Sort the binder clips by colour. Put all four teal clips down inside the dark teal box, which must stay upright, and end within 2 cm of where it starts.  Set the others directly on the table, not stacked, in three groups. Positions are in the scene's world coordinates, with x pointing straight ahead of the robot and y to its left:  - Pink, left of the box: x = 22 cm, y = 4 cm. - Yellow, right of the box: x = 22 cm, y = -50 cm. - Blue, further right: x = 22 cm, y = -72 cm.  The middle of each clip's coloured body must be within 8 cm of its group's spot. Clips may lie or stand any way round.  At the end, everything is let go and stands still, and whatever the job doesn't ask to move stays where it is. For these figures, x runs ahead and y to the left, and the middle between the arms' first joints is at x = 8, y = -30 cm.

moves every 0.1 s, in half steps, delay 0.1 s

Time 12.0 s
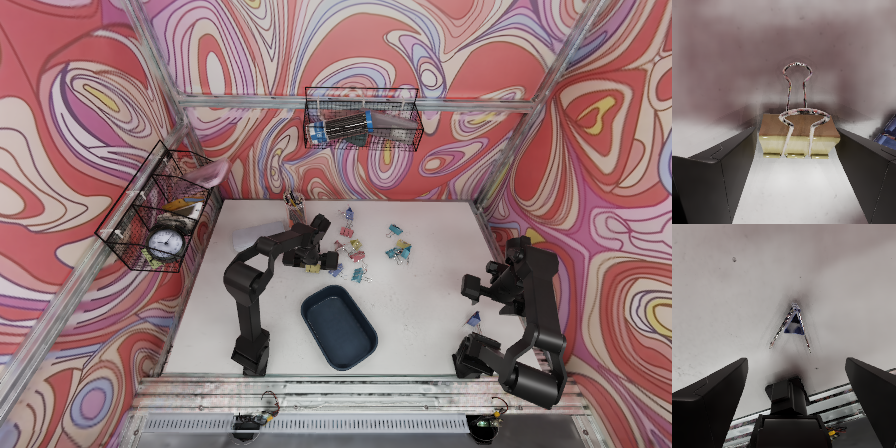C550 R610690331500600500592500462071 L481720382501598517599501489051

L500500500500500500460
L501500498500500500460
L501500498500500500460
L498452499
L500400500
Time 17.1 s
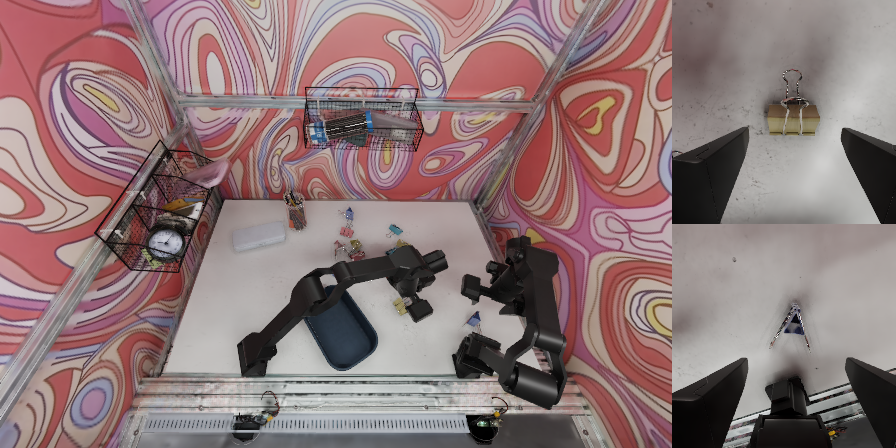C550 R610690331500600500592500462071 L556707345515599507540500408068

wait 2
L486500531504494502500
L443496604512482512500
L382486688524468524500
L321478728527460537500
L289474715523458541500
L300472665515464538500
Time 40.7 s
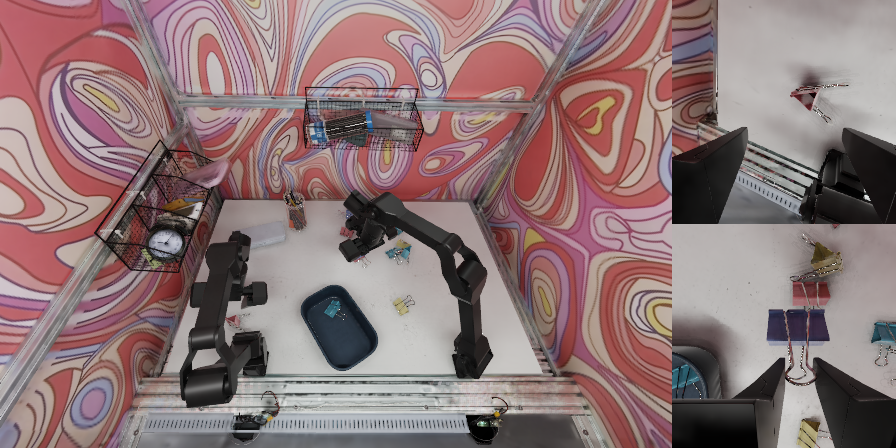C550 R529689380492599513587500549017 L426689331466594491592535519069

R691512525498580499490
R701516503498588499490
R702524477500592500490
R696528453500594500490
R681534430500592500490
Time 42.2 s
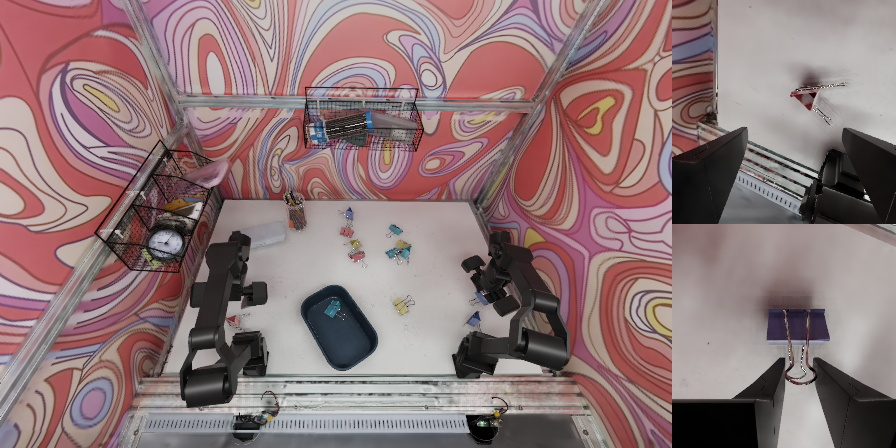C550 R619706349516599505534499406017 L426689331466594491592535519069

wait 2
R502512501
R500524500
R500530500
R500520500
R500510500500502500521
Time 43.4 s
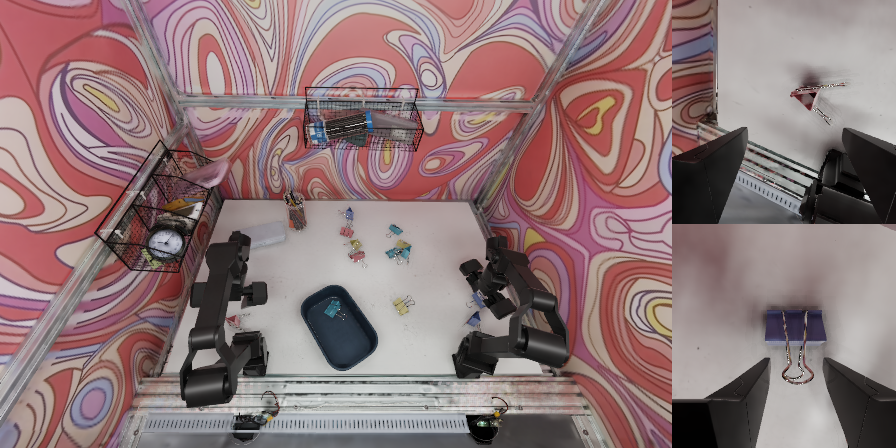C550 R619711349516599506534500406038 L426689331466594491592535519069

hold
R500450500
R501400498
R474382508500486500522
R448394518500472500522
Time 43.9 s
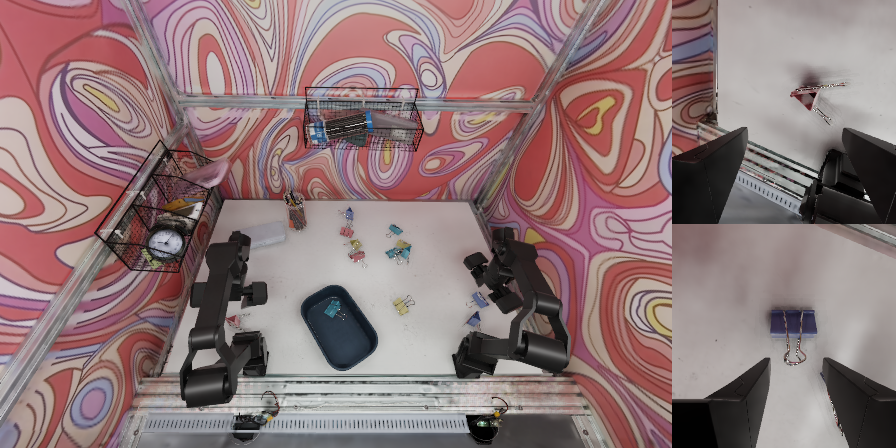C550 R619699349516599506536500407043 L426689331466594491592535519069

R462438515500480500511
R488480503500494500500
hold
hold
hold
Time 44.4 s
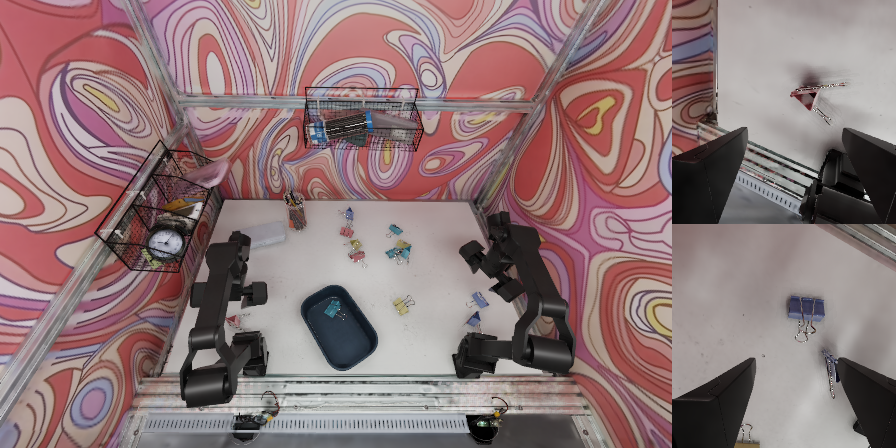C550 R613688352515599508545500411060 L426689331466594491592535519069

hold
R496500509500494500500
R488496534501480498500
R471490568502462496500
R448490597503442495500
R422492620504426491500
R391498634505416489500
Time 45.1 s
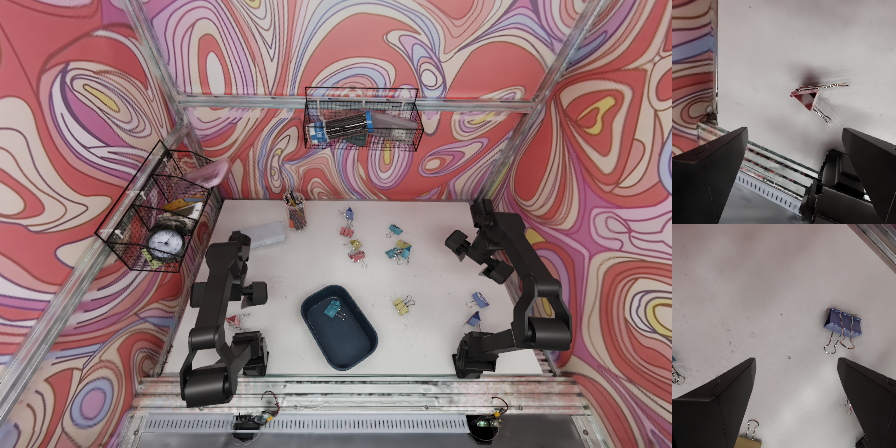C550 R605687366515598513570499429060 L426689331466594491592535519069

R359504637508410488500
R328514627508406488500
R302524608510404487500
R290532581510406487500
R288536553510412487500
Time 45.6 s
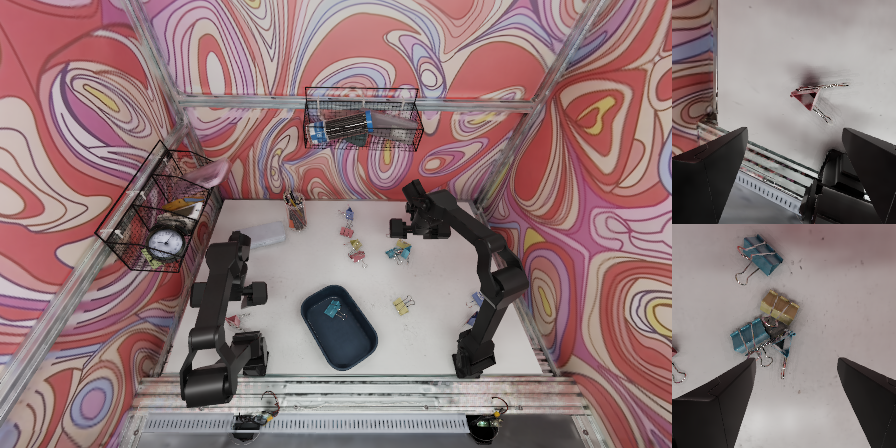C550 R564691397507595529600493501060 L426689331466594491592535519069

R302540527510422489500
R327538507511436492500
R367532496507452494500
R421520494504472495500
R470508497503488499500
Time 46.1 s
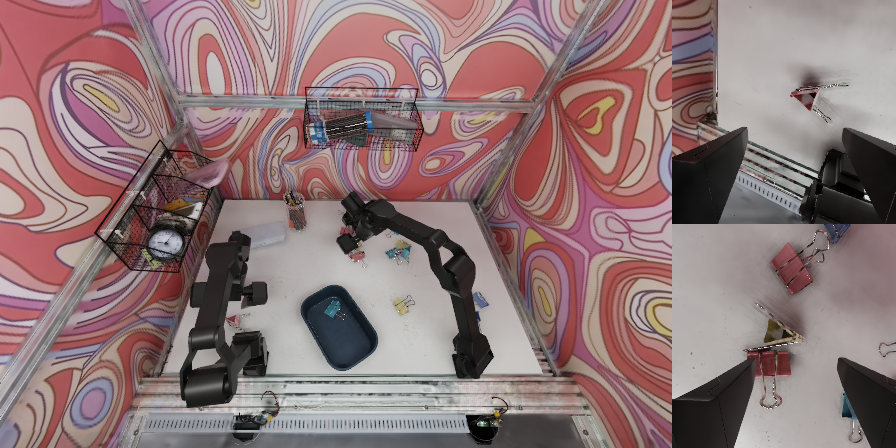C550 R522701400495593536582483554060 L426689331466594491592535519069

R493500501
R500500500
hold
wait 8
R502510505498502499500
R500522509498504499500
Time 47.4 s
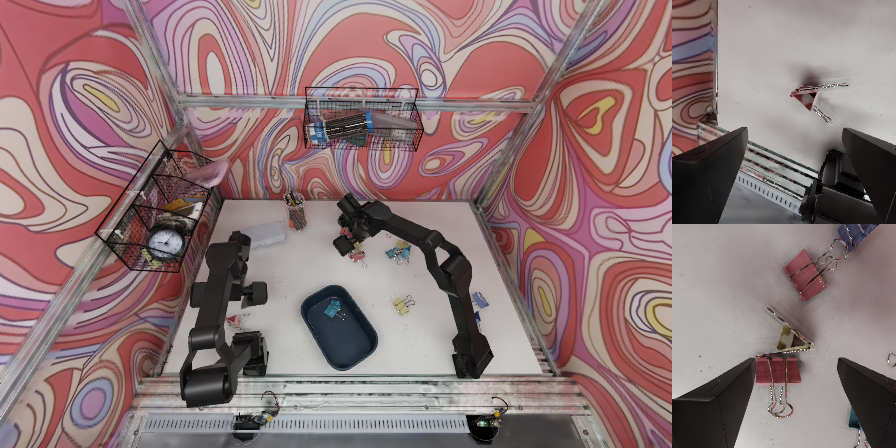C550 R520701401494593537581483556060 L426689331466594491592535519069

R498516508
R499518506
R499524511
R498530510
R499530511
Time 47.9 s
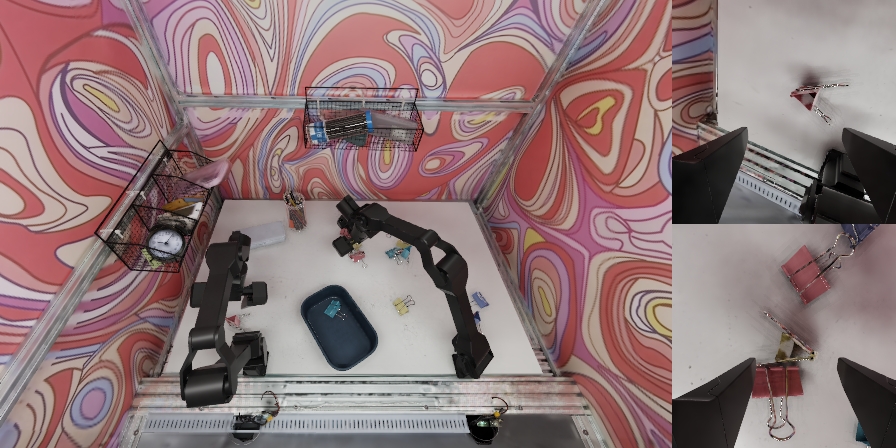C550 R520706403494593537582483555060 L426689331466594491592535519069

R497530512
R497526512
R498524510
R500512504500500500460
R500506500500500500460
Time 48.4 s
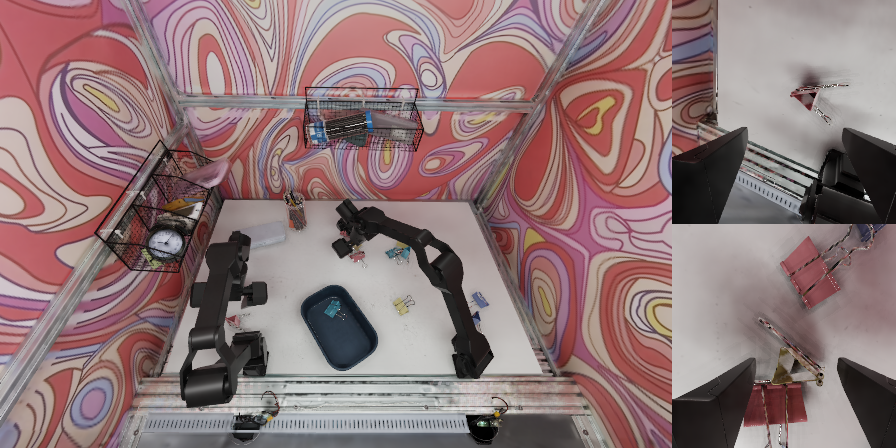C550 R520713405495593537582483555052 L426689331466594491592535519069

R499502497500500500460
R500498500500500500471
R500500500500500500472
R502500501500500500472
R500500500500500500472
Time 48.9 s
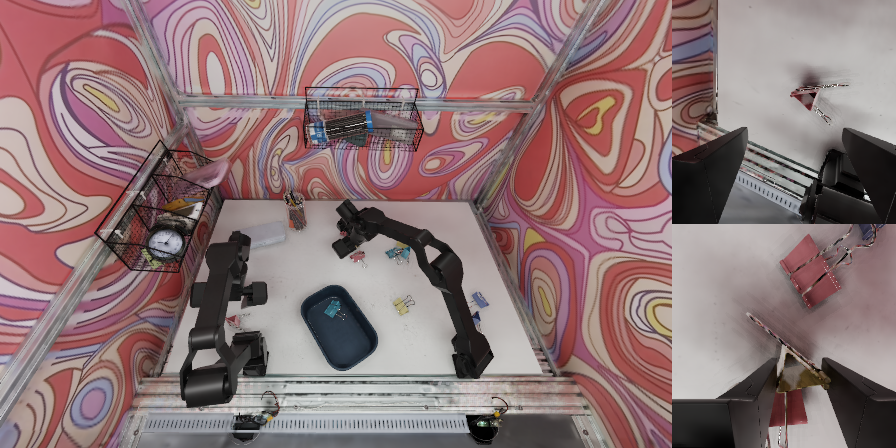C550 R520713405495593537582483555029 L426689331466594491592535519069

R501450498
R501400498
R500424500
R500474500
R499506497
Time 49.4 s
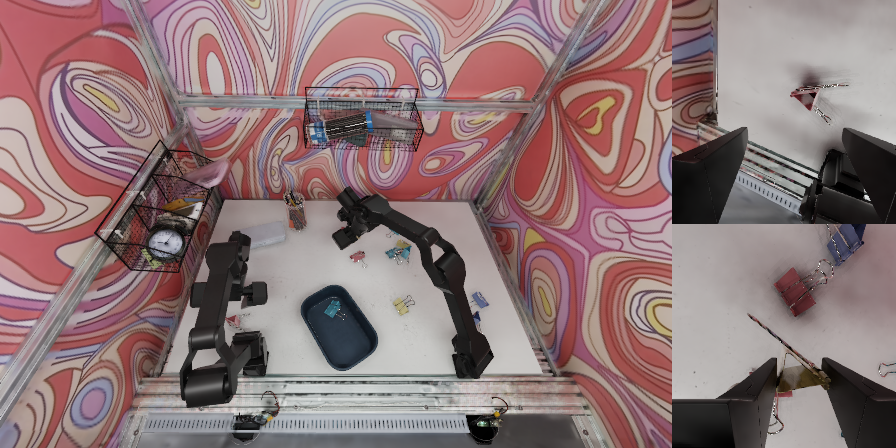C550 R520700406494593537582483555029 L426689331466594491592535519069

R499504497
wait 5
R501496498
R504490486500496500490
R507484470498492499490
R510476454498488499490
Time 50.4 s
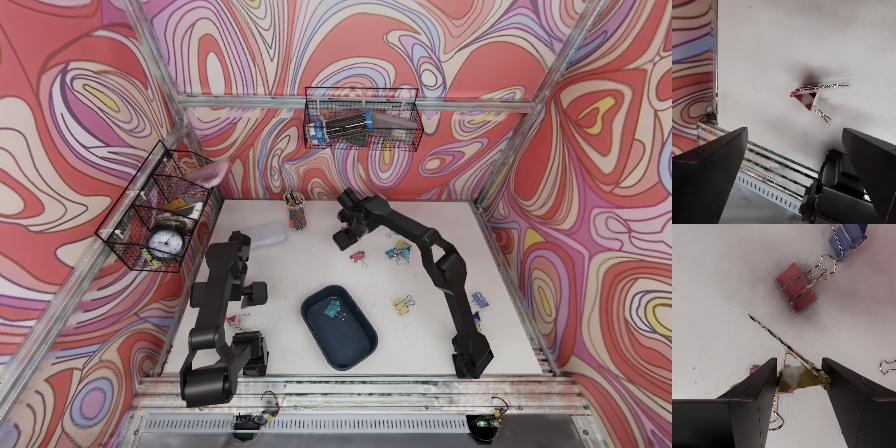C550 R521699404494593537581483556029 L426689331466594491592535519069

R514470441498484499490
R523468427498480499490
R529468414500476500490
R534472403498472499490
R542478396498472499490
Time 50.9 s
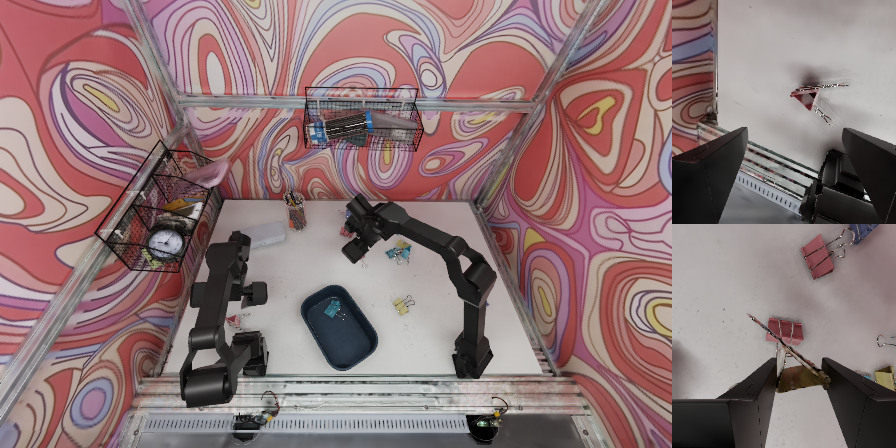C550 R526691387489593534571483569029 L426689331466594491592535519069

R548488392500472500490
R552500388500470500490
R557512388498468499490
R560522391499470497490
R560532395500470500490
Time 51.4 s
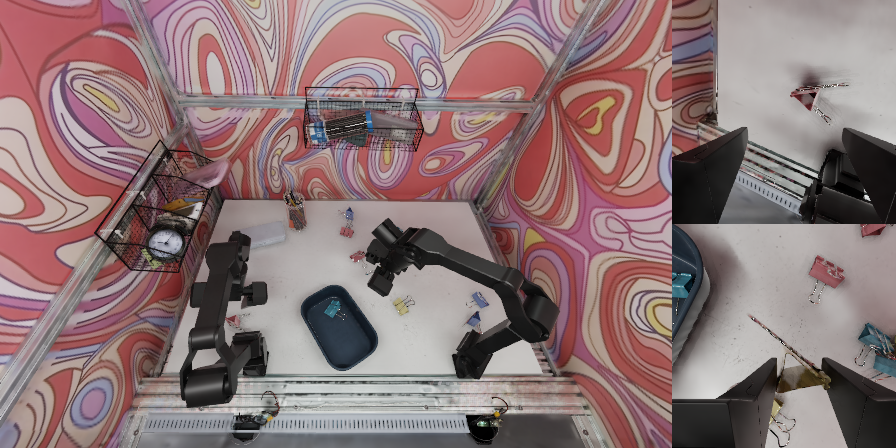C550 R539690359480593530550484585029 L426689331466594491592535519069

R558540404500470500490
R556546413500472500490
R549552424502476501490
R542552434502478501490
R537548444500480500490
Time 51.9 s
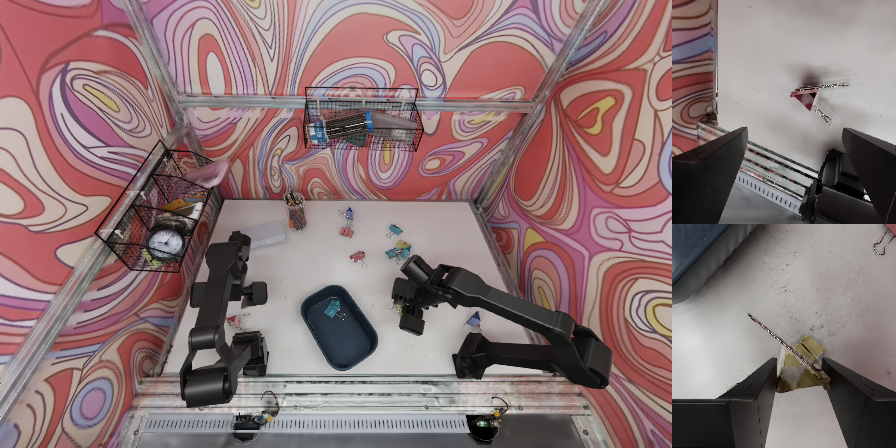C550 R553700337473593525530483594029 L426689331466594491592535519069

R529542456500484500490
R521532470500488500490
R511520481500494500490
R503508493
hold
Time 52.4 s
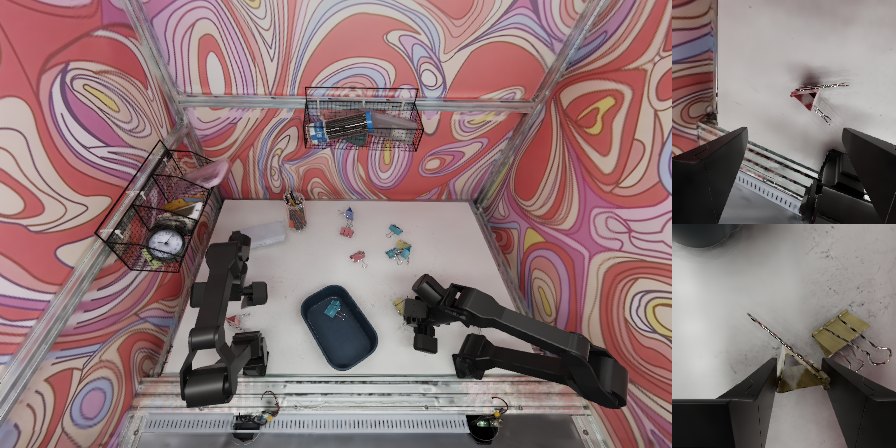C550 R558707329471593522519483597029 L426689331466594491592535519069

hold
hold
hold
R501514498
R501524498
R501528498
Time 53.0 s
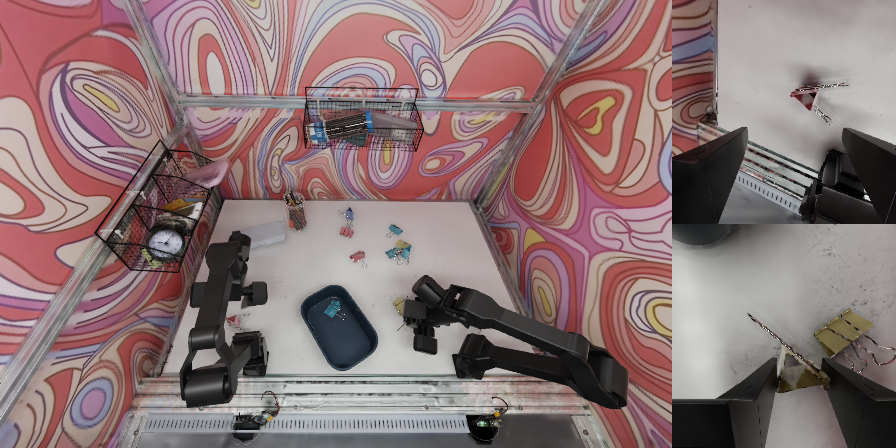C550 R558709329470593522519483597029 L426689331466594491592535519069

R500518500
R499512502
R500506500500498500527
R500502500500498500527
R502500501500500500525
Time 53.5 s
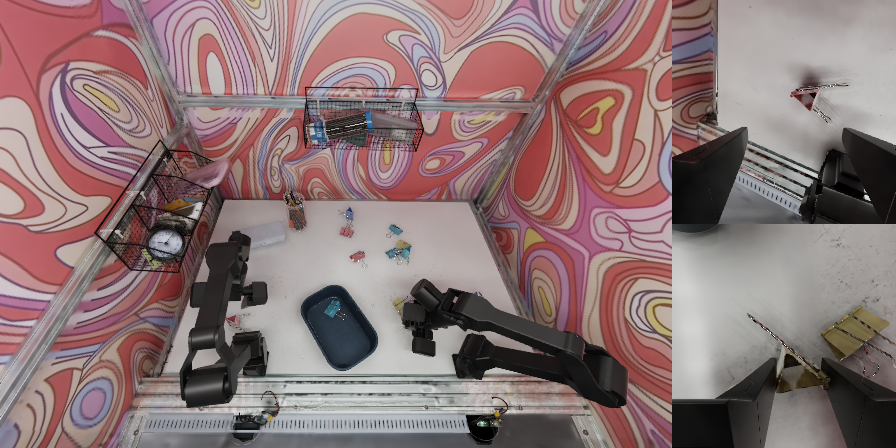C550 R558713329470593522519483597040 L426689331466594491592535519069

R500500500500500500505
hold
hold
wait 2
R500452500
R500400500
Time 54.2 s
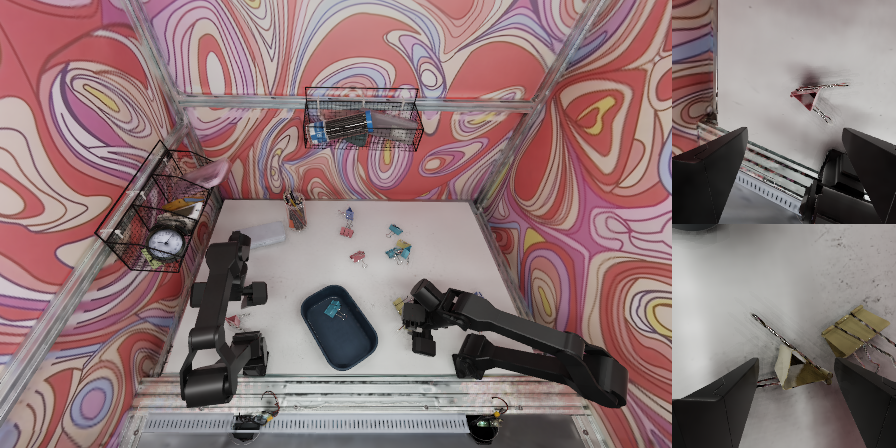C550 R558711329470593522519483597055 L426689331466594491592535519069

R502378501500500500515
R502384501500500500515
R500432500500500500508
R500478500
hold
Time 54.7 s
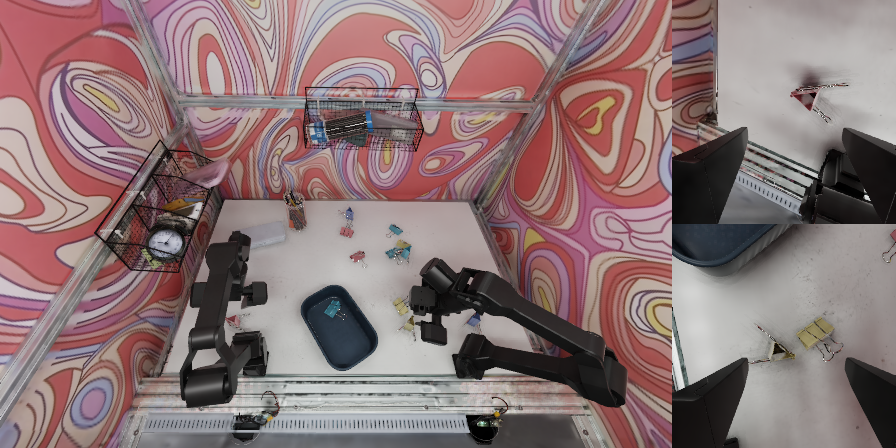C550 R559689329470593522519483597071 L426689331466594491592535519069

hold
hold
L502500510503502499500
L506498538507506499500
L516494578513512495500
L534492617519518493500
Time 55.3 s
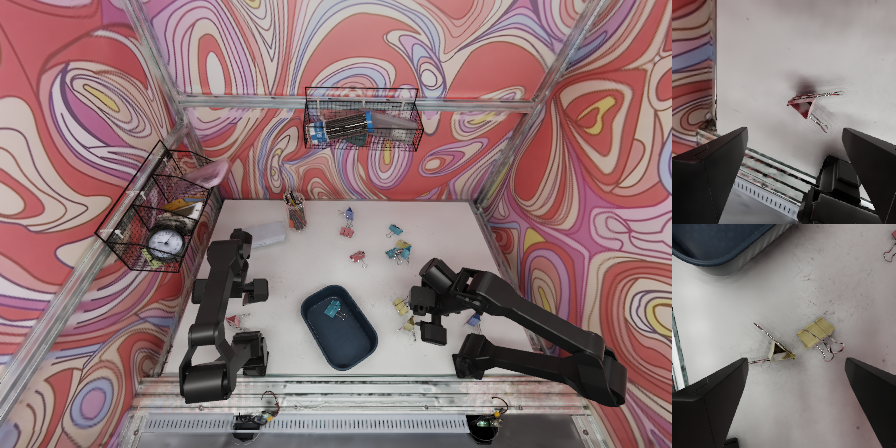C550 R558689329470593522518483597071 L426689336467594495592534518069

L555494647522524490500
L578498669526530488500
L605504681529534485500
L635510684530536483500
L659518676529536480500
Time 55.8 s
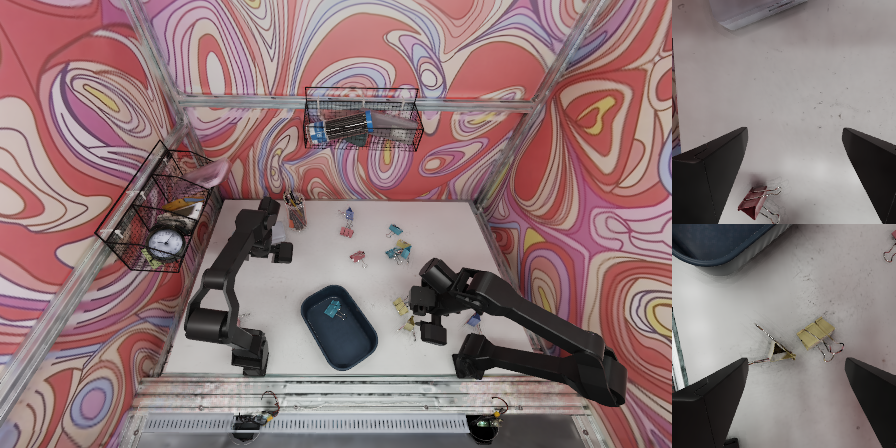C550 R558689329470593522519483597071 L445689375478595522598522501069

L678524658526536477500
L691532635524538478500
L690536608521536479500
L677538580518530480500
L651534555515526483500
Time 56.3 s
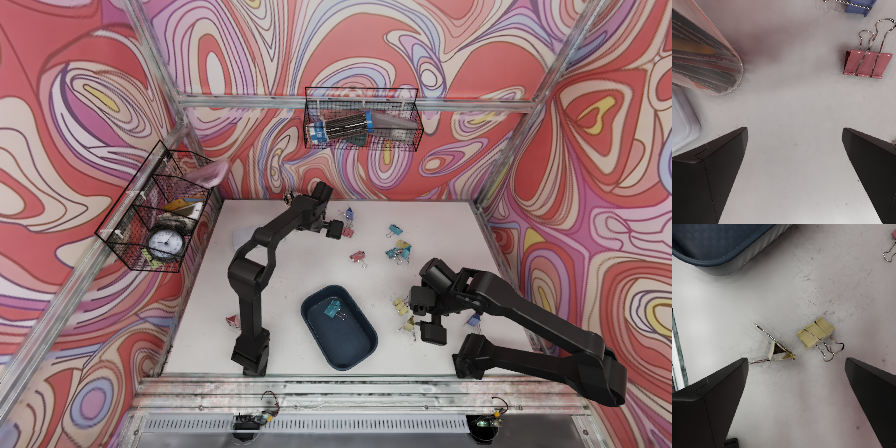C550 R558689329471593522519483597071 L490698409506590544596507473069

L615526534510520487500
L569514517508512493500
L528506506
L505502503
hold
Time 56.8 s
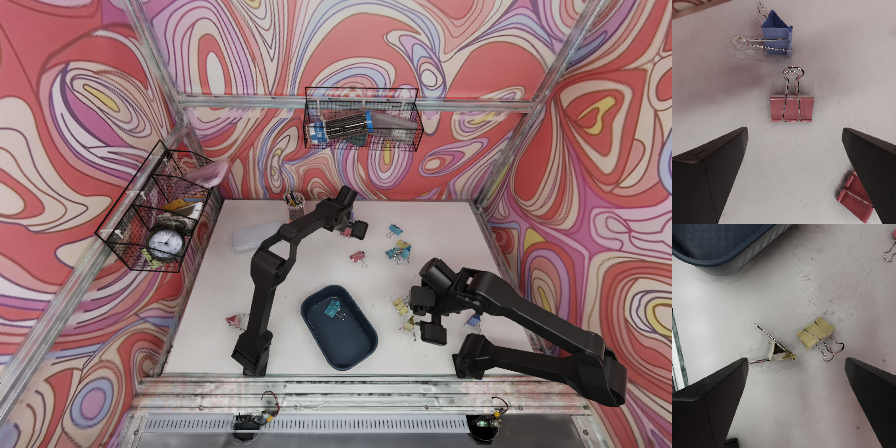C550 R558689329471593522519483597071 L510703415518585548593501462069

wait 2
L501510507
L503520512
L504526515497500501500
L506526516
L506518511
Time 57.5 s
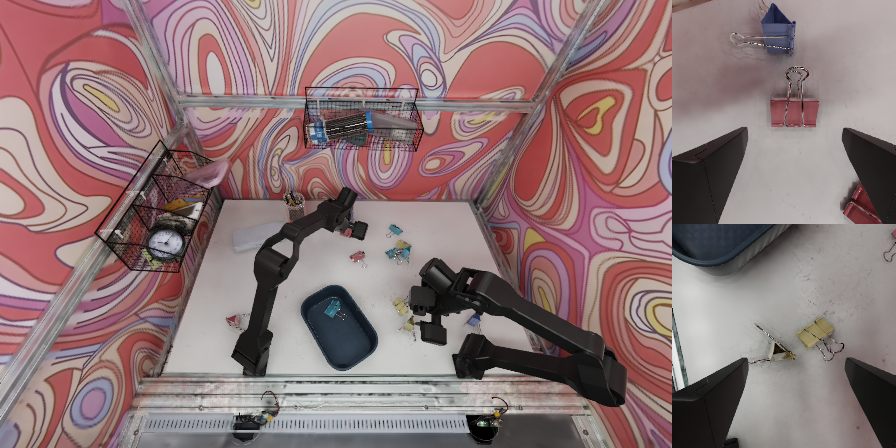C550 R558689329471593522519483597071 L511707417518586548593502463069

L504520511
L507520514
L506524516
L506524516
L508522515
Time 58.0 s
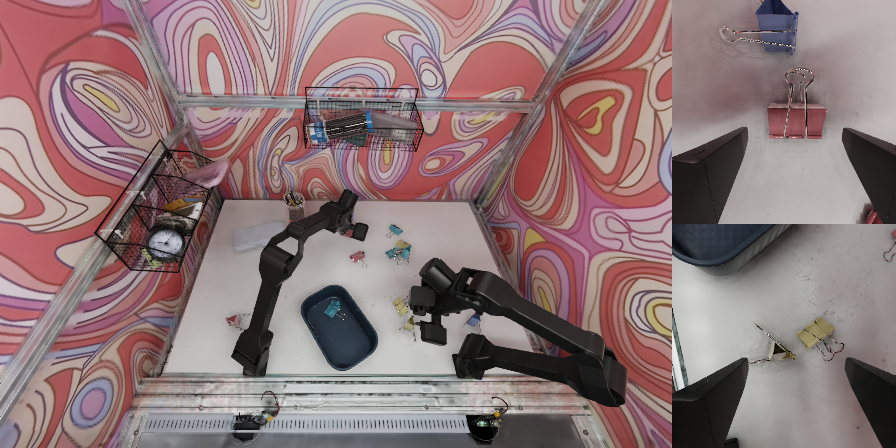C550 R558689329471593522519483597071 L512713420517586547593502463069

L507528514
L506526516
L506526516
L504514511
L503506504500500500460
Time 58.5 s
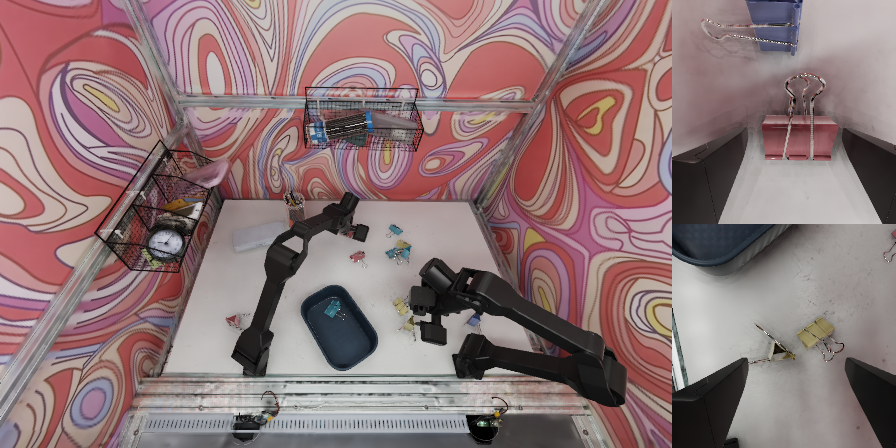C550 R558689329471593522519483597071 L513719424517586547593502463069

L502500501500502500460
L502500501501502498460
L501500498501500498460
L498502499500500500460
L500500500499500502460
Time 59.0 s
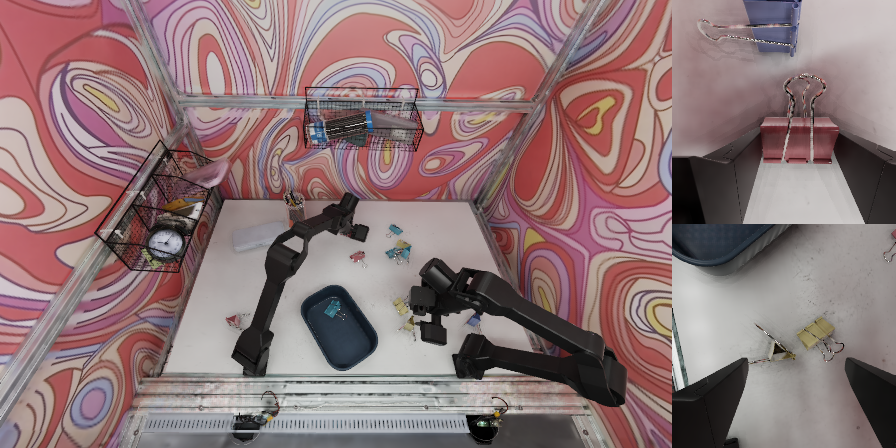C550 R558689329471593522519483597071 L513719424518586548593501462046

L500452500
L499402497
L482380478497490496490
L468386459494480495490
L451410440488468497490
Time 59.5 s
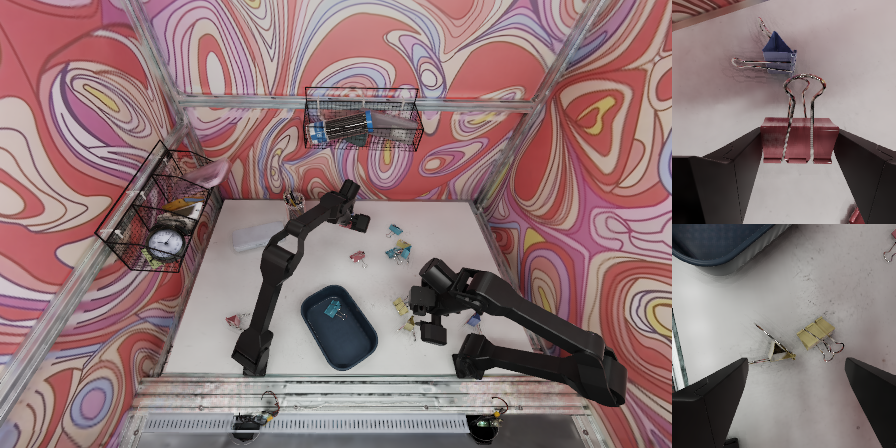C550 R558689329471593522519483597071 L512702422517587546594500466046

L444422430486464498490
L465456457492478498490
L489486486498494499490
hold
hold
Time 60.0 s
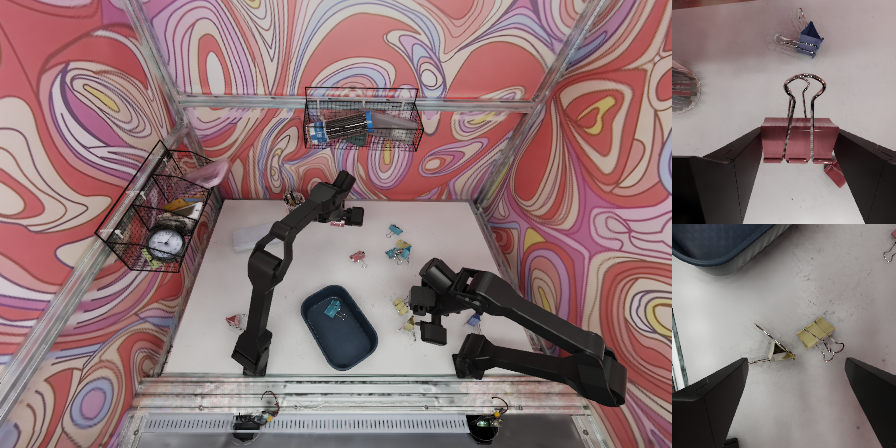C550 R558689329471593522519483597071 L504689412510590543599497483046

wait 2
L492500498498496499490
L469502496496486498490
L436506490495474497490
L407510481492462498490
L382514469492450498490
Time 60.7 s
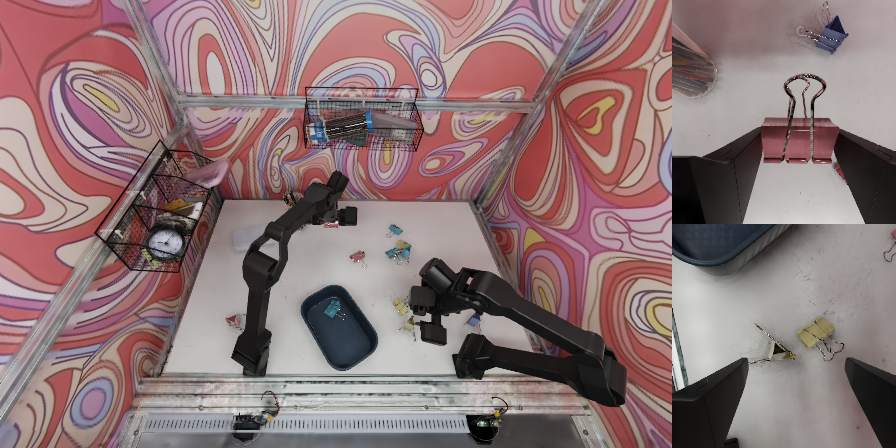C550 R558689329471593522519483597071 L495690411506591541600496495046

L366518457490442498490
L353524440490434498490
L350528424490428498490
L352532407492426498490
L362536394492426498490
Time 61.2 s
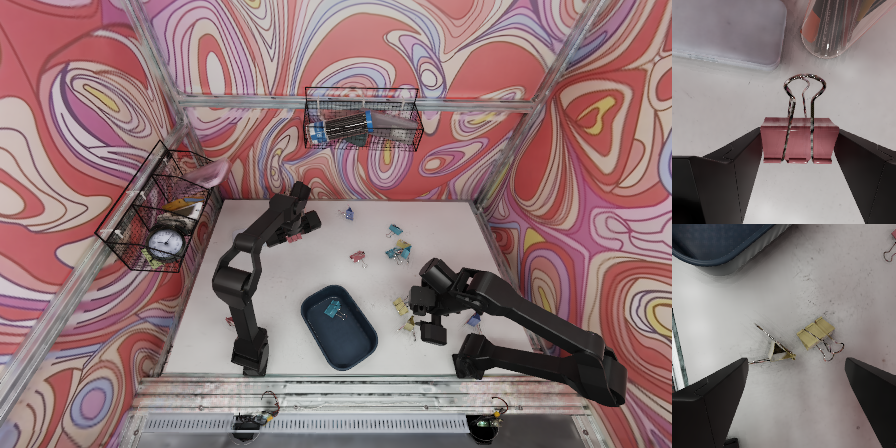C550 R558689329471593522519483597071 L461695396487594531587496549046

L373542384494424499490
L391544379496426500490
L407544377495432502490
L424542383495438502490
L443540396496446503490
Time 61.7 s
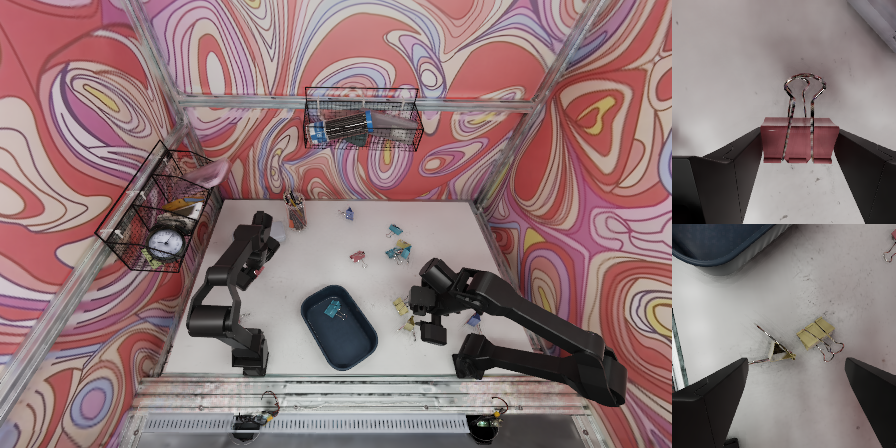C550 R558689329470593522519483597071 L432704367472595513542500591046

L459534413498456504490
L473526435499468502490
L485514462500480500490
L493504486500492500490
hold
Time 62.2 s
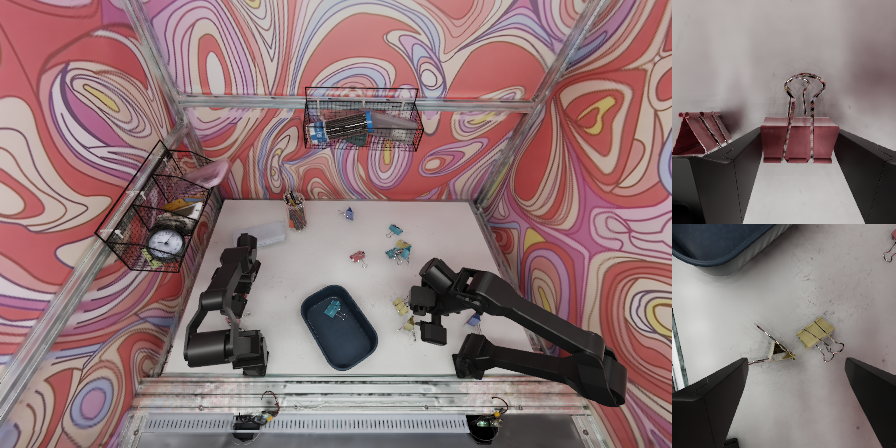C550 R558689329470593522519483597071 L424711350468595502514503599046

hold
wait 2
L500512500
L500524500501500503490
L500532500
L499522502
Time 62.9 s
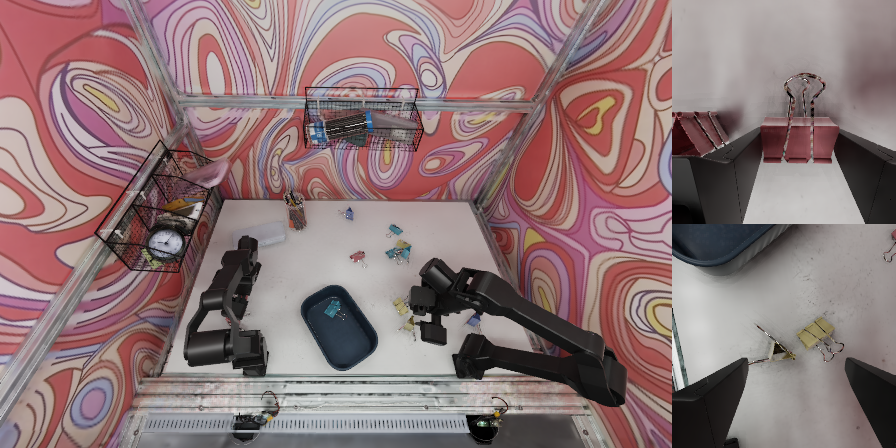C550 R558689329470593522519483597071 L424714350467594502514502599046

L500510500500500500524
L500502500500500500524
L500502500500500500523
hold
hold
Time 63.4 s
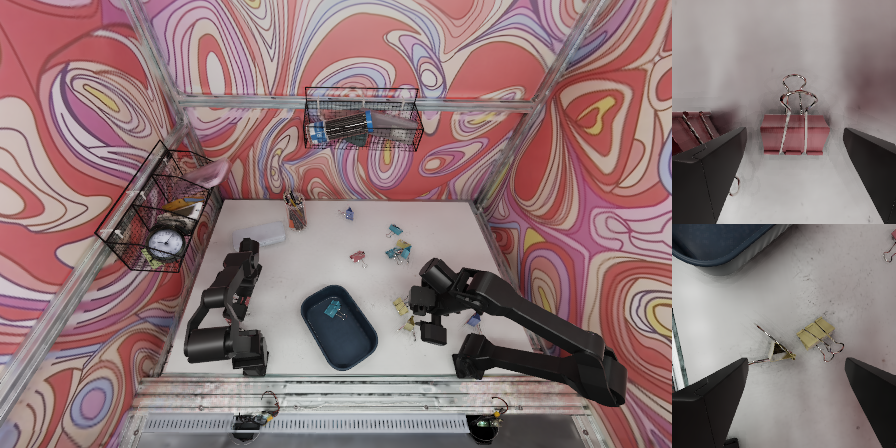C550 R558689329470593522519483597071 L424716350467594503514502599069

hold
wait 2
L500450500
L501402498
L513382519501506498473
L524392538501514498473
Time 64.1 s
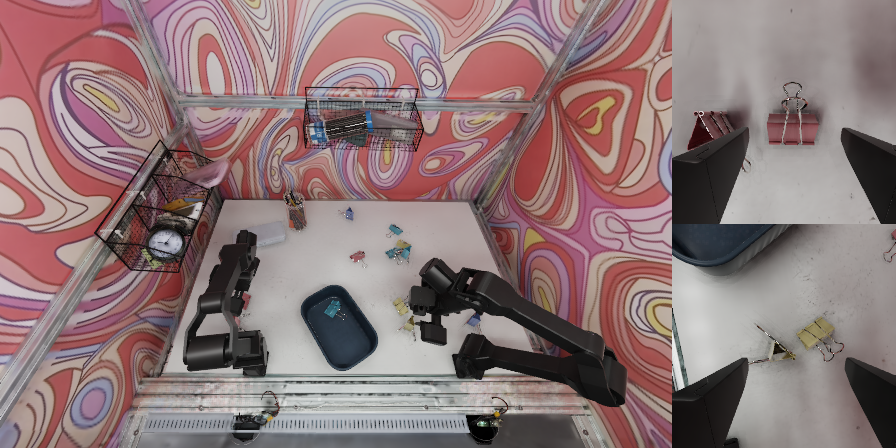C550 R558689329470593522519483597071 L425704351467594502514502599062

L519436531504510497486
L507478510501504498507
hold
hold
hold
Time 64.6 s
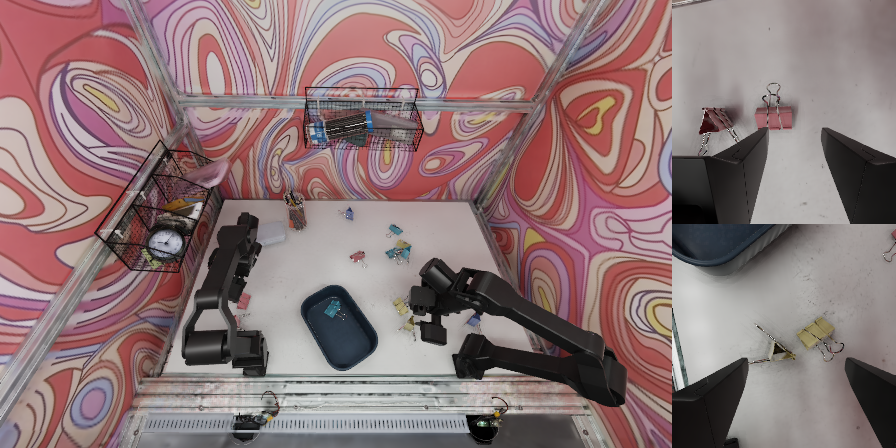C550 R558689329471593522519483597071 L427693355468595505519501598039

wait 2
L507498510500504500500
L530494540504514497500
L561488577505528494500
L600488606507540490500
L639490622506550487500
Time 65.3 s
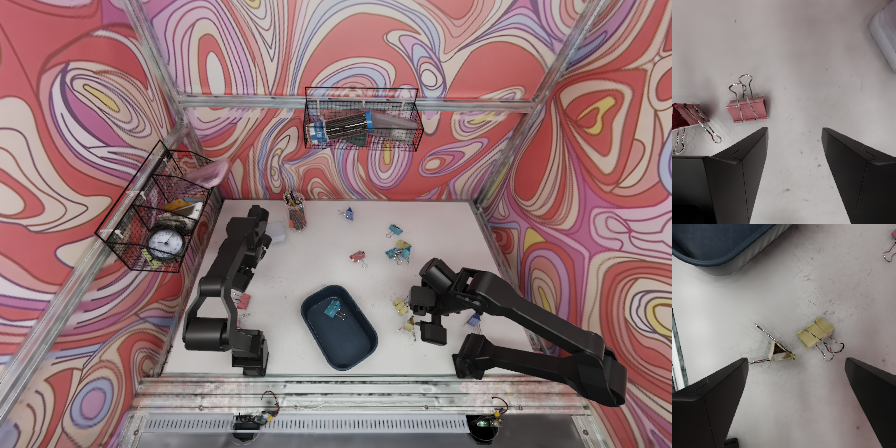C550 R558689329471593522519483597071 L436691366472595511532498595039

L680498621507556486500
L713508606505562485500
L737520579505562485500
L746530546503560484500
L734534514502556486500
